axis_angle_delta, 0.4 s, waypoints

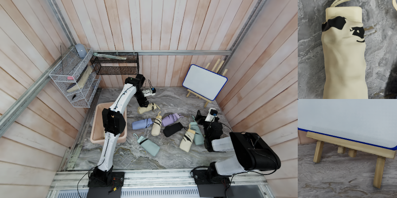R 364 -351 129, 97 -23 -9, -23 -97 -2, 85. L 467 86 135, 13 -29 -95, -94 -35 -3, 78. Camera -49 62 800, 63 -1 -77, -2 -100 0

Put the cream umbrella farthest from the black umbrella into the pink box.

right position: 0.0 0.0 0.0
left position: 1.4 -2.2 -10.1; rotation: 0.56 0.83 0.04 3.9; gripper: 7.8
